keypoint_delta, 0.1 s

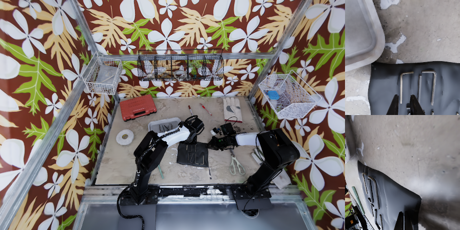R 216 875 404, -69 72 10, 71 69 -8, 0. L 86 833 418, 6 97 24, 99 -3 -12, 16. Camera 892, -1 79 61, 100 2 0

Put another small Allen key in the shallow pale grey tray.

R503518495512513495514511494 L498497499505500499496500500
